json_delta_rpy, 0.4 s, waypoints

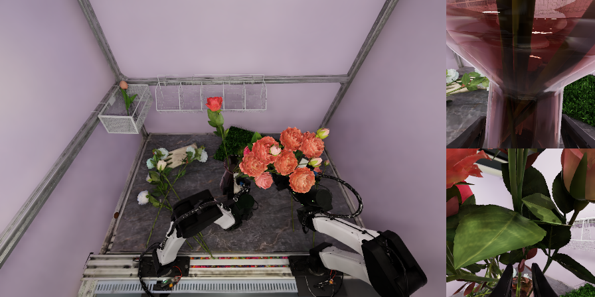R 275 -119 334, 57 67 48, 79 -60 -10, 23. L 337 18 126, 97 25 -1, 25 -97 -4, 80. Camera -121 60 878, 65 0 -76, 0 -100 -1

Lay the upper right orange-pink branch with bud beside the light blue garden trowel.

{"right": {"position": {"x": -2.3, "y": 0.2, "z": 1.1}, "rotation": {"roll": 1.0, "pitch": -0.7, "yaw": -0.1}, "grip": 0.25}, "left": {"position": {"x": 0.1, "y": -0.1, "z": 0.2}, "rotation": {"roll": 0.0, "pitch": -0.1, "yaw": 0.5}, "grip": 0.42}}
